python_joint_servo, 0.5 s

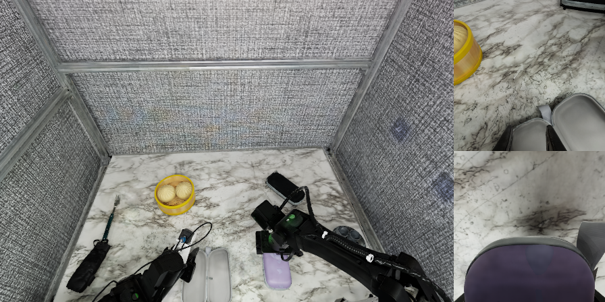R joints 37 83 57 -56 7 41, 225 -158 84, 18 -2 -98, -7 -100 1, 83. L joints -52 52 21 -4 -20 -11, 222 113 116, 74 -40 -53, -49 -87 -3, 30. Camera -64 19 864, 69 -4 -72, -5 -100 1
right.servo_j([0.652, 1.457, 0.999, -0.975, 0.127, 0.716])
right.gripper.move(0.083)
left.servo_j([-0.910, 0.900, 0.365, -0.067, -0.351, -0.193])
left.gripper.move(0.030)

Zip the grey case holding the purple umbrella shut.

right.servo_j([0.641, 1.594, 1.177, -1.035, 0.194, 1.013])
right.gripper.move(0.042)
left.servo_j([-1.221, 1.223, 0.571, -0.029, -0.787, -0.513])
left.gripper.move(0.031)
